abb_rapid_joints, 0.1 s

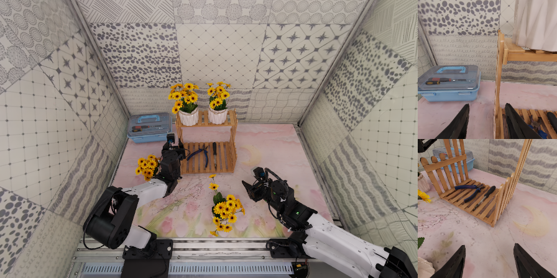R joints 40 45 17 6 7 -1, 245 -132 158, 78 48 -39, 54 -84 5, 62. L joints -24 84 34 45 -31 0, 414 218 220, 99 12 -8, 12 -99 -2, 47. Camera -108 57 884, 63 -1 -78, 0 -100 0
T_ROB_R: MoveAbsJ [40.0,45.1,17.2,5.6,6.9,-1.3], vmax, fine, tool0;
T_ROB_R: g_MoveTo 62.1;
T_ROB_L: MoveAbsJ [-23.8,84.1,34.4,45.5,-30.8,0.3], vmax, fine, tool0;
T_ROB_L: g_MoveTo 46.5;

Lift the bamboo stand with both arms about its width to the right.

T_ROB_R: MoveAbsJ [42.1,67.0,25.5,33.5,23.0,0.6], vmax, fine, tool0;
T_ROB_R: g_MoveTo 55.5;
T_ROB_L: MoveAbsJ [-20.8,91.3,40.0,51.3,-23.0,1.5], vmax, fine, tool0;
T_ROB_L: g_MoveTo 46.8;
